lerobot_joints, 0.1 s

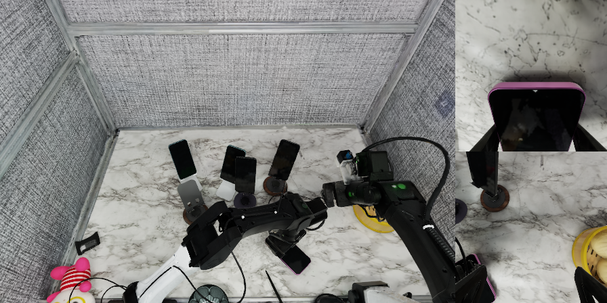R joints 4 64 57 -50 -4 -5, 288 -275 196, 55 9 -83, 17 -99 0, 92. L joints -66 138 115 -66 0 -106, 194 -120 21, 1 0 -100, 65 -76 0, 71. Camera -140 57 896, 64 0 -77, -1 -100 -1
{"right_j1.pos": 3.7, "right_j2.pos": 64.3, "right_j3.pos": 57.2, "right_j4.pos": -49.6, "right_j5.pos": -4.0, "right_j6.pos": -5.3, "right_grip.pos": 100, "left_j1.pos": -65.6, "left_j2.pos": 138.4, "left_j3.pos": 114.9, "left_j4.pos": -66.2, "left_j5.pos": -0.3, "left_j6.pos": -105.9, "left_grip.pos": 77}

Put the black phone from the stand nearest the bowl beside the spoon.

{"right_j1.pos": 3.7, "right_j2.pos": 64.3, "right_j3.pos": 57.2, "right_j4.pos": -49.6, "right_j5.pos": -4.0, "right_j6.pos": -5.3, "right_grip.pos": 100, "left_j1.pos": -65.6, "left_j2.pos": 139.8, "left_j3.pos": 112.6, "left_j4.pos": -63.3, "left_j5.pos": -0.4, "left_j6.pos": -105.9, "left_grip.pos": 61}
